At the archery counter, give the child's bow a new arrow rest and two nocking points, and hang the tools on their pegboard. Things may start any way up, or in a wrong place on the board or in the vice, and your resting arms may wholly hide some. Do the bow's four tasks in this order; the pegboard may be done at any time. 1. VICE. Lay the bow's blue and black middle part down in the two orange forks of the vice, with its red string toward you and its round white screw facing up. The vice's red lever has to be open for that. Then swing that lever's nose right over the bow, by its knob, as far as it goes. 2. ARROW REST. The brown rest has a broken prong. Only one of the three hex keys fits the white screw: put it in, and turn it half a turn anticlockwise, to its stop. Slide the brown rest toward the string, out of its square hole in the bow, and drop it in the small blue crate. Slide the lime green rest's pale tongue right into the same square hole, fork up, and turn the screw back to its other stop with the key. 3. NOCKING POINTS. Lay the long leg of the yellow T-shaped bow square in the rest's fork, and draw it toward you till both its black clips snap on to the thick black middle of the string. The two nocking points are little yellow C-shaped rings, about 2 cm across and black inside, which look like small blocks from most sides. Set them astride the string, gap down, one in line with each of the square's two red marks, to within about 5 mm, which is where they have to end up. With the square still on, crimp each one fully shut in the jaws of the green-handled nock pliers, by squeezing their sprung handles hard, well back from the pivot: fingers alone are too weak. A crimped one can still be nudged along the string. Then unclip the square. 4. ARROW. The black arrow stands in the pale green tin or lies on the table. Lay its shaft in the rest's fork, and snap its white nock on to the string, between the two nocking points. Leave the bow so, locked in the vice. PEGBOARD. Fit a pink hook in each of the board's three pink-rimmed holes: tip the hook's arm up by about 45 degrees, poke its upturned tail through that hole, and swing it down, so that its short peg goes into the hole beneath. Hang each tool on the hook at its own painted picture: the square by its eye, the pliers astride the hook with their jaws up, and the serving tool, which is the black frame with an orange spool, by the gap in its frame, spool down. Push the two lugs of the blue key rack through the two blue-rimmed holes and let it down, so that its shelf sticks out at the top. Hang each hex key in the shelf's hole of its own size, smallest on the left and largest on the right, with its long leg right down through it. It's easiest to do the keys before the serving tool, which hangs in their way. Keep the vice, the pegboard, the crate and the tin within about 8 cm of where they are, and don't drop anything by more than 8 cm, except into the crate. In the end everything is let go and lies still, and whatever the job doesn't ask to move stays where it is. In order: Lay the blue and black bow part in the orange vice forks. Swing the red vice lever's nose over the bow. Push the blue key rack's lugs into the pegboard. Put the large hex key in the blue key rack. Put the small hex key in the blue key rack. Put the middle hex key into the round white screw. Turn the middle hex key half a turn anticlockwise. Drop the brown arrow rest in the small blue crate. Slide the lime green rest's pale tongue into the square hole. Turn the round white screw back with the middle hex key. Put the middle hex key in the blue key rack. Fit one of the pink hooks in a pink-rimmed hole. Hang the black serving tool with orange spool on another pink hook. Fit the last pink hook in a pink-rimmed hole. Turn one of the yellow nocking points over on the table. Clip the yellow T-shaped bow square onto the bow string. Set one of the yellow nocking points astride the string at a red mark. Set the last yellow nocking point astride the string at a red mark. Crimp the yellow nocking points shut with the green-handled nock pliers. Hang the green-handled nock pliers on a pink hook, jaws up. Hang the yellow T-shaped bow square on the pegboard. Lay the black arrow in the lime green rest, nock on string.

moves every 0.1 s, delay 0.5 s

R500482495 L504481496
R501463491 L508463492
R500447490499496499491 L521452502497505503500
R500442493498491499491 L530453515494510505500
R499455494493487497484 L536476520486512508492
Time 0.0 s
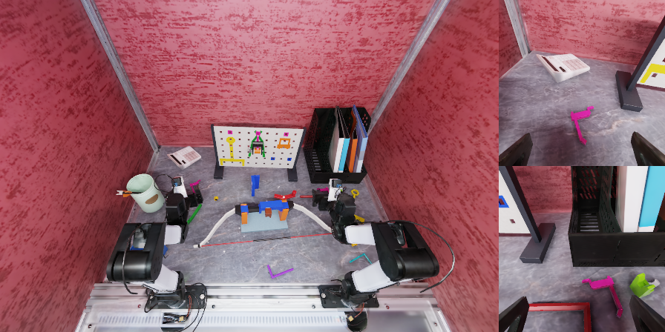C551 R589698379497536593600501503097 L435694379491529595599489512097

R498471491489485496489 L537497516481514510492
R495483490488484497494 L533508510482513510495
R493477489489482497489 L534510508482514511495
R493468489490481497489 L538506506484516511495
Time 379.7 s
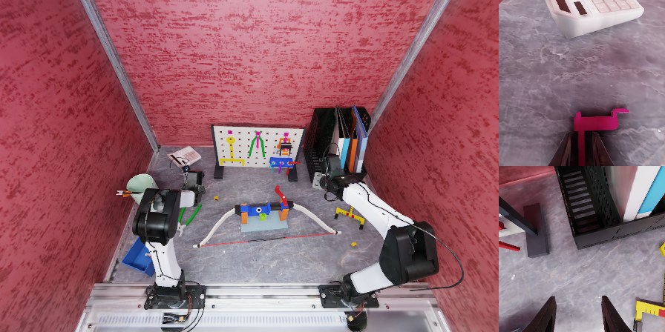C551 R584685381513579560597504475043 L433717395469569566591501542023

R529527478485503505500
R529528477484502505495
R529527477484502505495
R526524478485502505500
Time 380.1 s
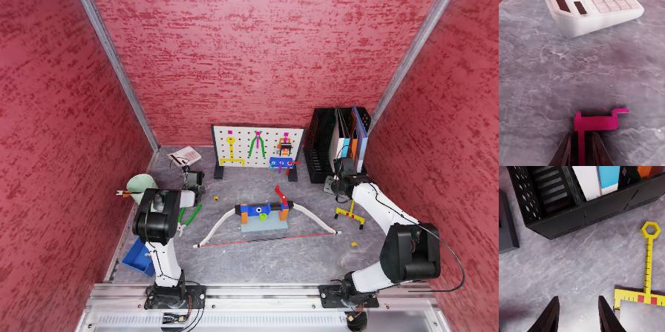C551 R596691376513586550594505467037 L433717394469569566591501542023

R517515484489500504500
R513510488491499504500
R512506492493499504500
R513505493494500503500
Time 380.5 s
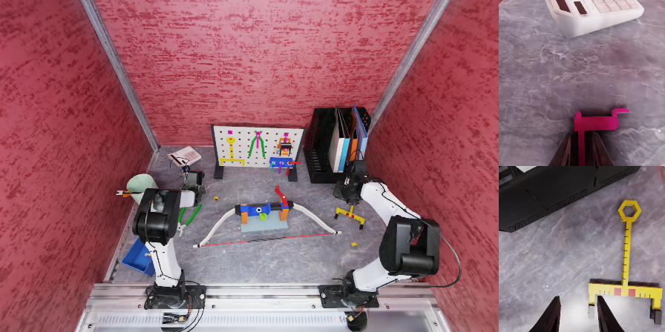C551 R608699370513592536591503459033 L433717395469569566591501542023

R512503495495500503500
R508501496496500502500
R507499498496500502500
R506499498497500502500
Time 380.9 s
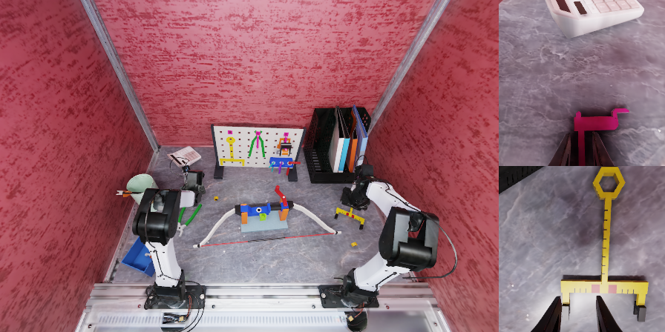C551 R615706365511597523590501456032 L433717395469569566591501542023

R507499498497500502500
R507499497497500502500
R506499498497500502500
R503497499
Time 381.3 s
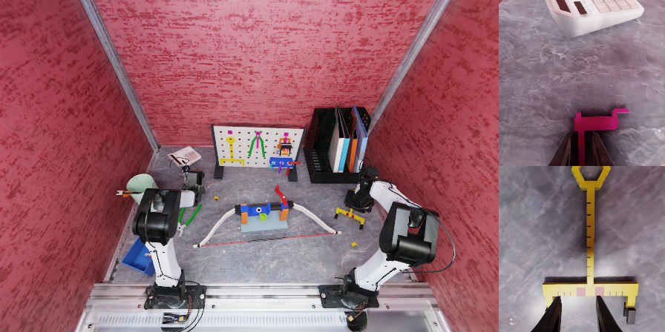C551 R619709362509598518589500454032 L433717395469569566591501542023

R501496501
R500495501
R500494502
R500494502
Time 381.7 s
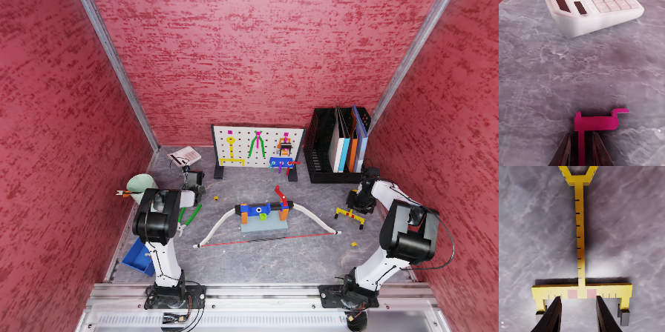C551 R621710361509599514588499453032 L433717395469569566591501542023

R500494502
R500496501
hold
hold
hold
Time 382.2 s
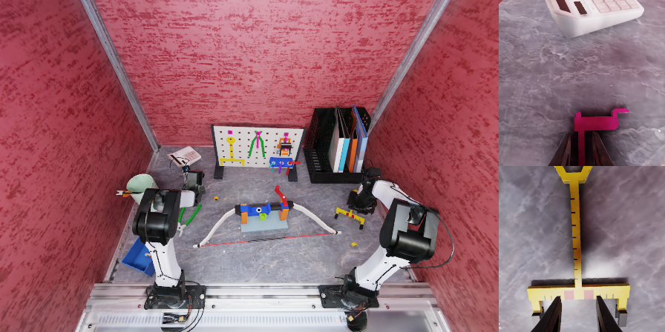C551 R622711361509599513588498453032 L433717395469569566591501542023

L500500500500500500477
L500500499500500500477
L500500500500500500493
hold
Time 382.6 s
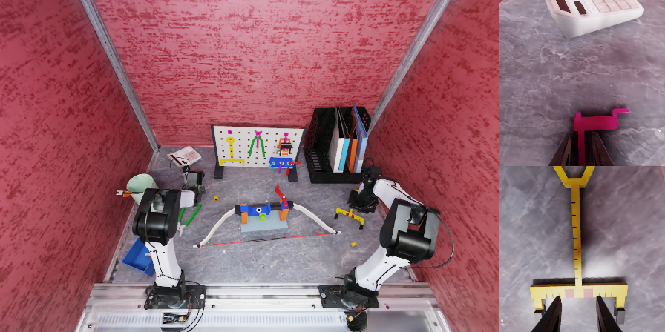C551 R622709361508599513589499454032 L433717395469569566591501542023

hold
hold
hold
hold
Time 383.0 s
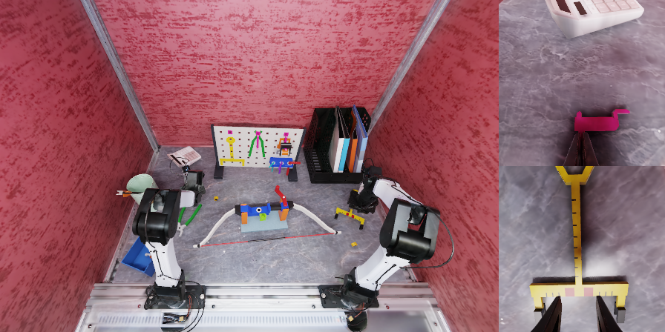C551 R622709361508599513589499454032 L433717395469569566591501542005

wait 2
L500489500
L500478501
L501468502500499499496
L503459503501499497496
L511454502500498490496
L519457500497497483496
L525462496494496478496
L529467492492495474496
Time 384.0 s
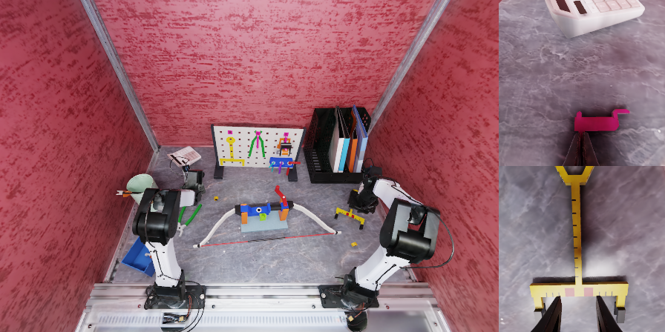C551 R622709361508599513589499454032 L433716395469570565591502542005

L530471487490495472496
L530471486489494471496
L532469486489494471496
L533468486490494470497
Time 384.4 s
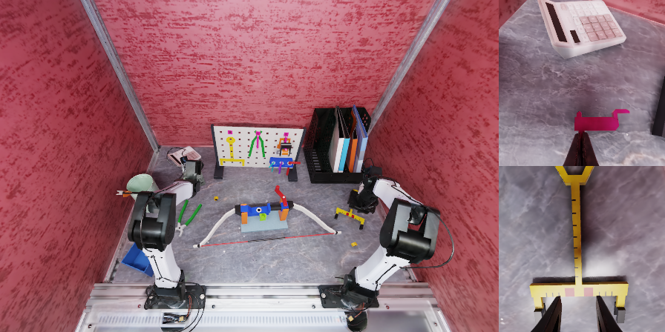C551 R622709361508599513589499454032 L435704398474572565590494544005

L534470486489495470496
L534474485488495470496
L533474486488495470496
L532478487487495470496
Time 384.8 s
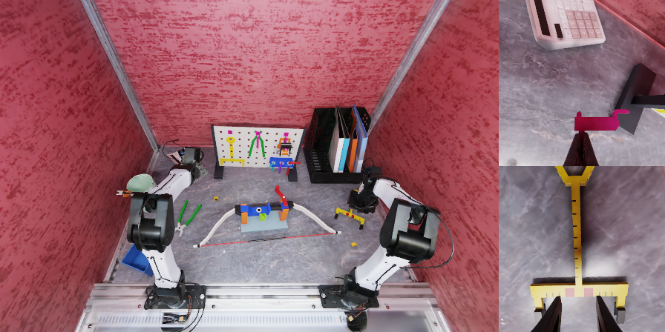C551 R622709361508599513589499454032 L443695400489580559583475549005

L531480487486495470496
L532480487486495470496
L532477488486495470497
L533475488487495470496
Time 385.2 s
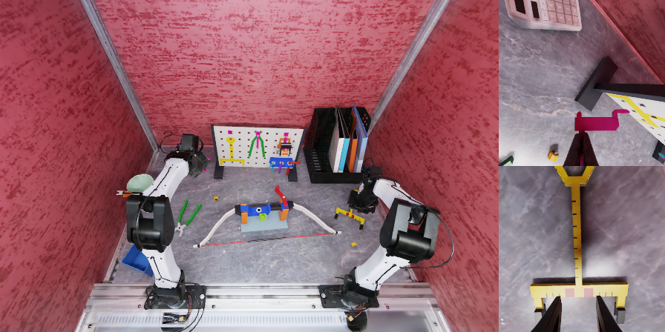C551 R622709361508599513589499454032 L452682400509583555571456555005

L534473489487495470496
L534473489487496470496
L534472491487496470496
L534471491487496470497
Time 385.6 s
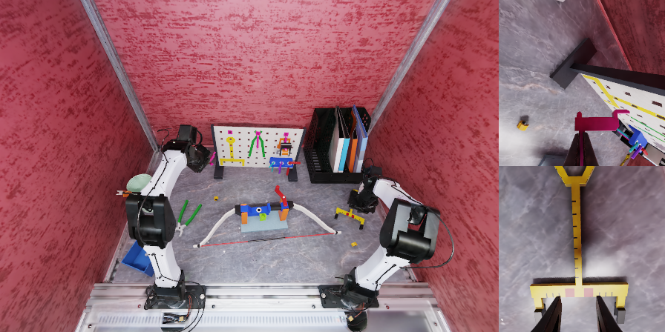C551 R622709361508599513589499454032 L460674399529582550554443562005

L535470491487496469496
L535469492488496469497
L529474498490497475497
L525476504493499480496
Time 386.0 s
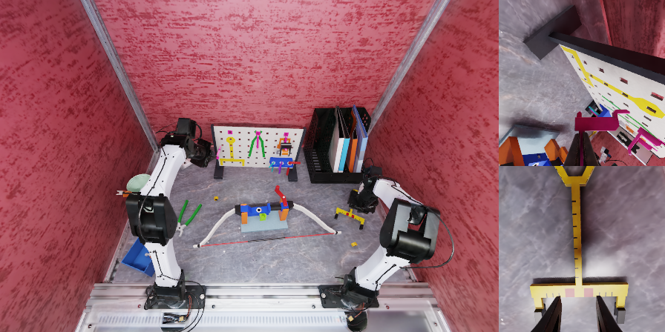C551 R622709361508599513589499454032 L468665399547575546534436569005

L519482507496501486497
L514489507498502491496
L510494505498502494497
L508495504499502496496
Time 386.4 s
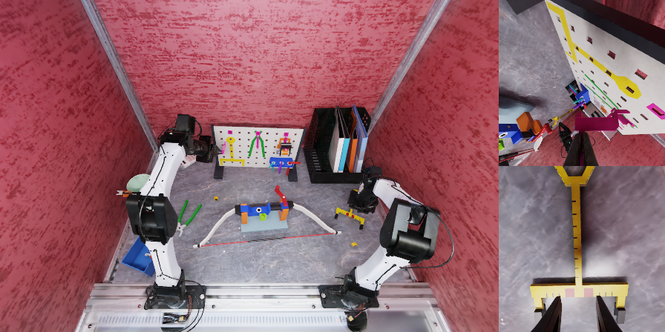C551 R622709361508599513589499454032 L475658399563565543512437577005

L507495502499502496497
L507496499498502497497
L507497497498502497497
L507498495498502497496
